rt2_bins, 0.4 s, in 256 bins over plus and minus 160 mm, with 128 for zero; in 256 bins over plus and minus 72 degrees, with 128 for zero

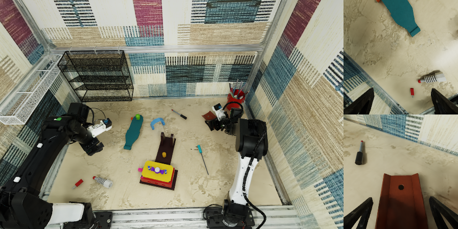R 525 -321 39, 73 46 -50, 53 -85 0, 92. L 282 283 208, 29 0 -96, -74 -63 -23, 88. Camera -122 -65 881, 63 0 -77, -3 -100 -2

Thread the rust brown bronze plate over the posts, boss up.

0 131 131 126 128 128 128 2 128 128 128 128 128 128 18
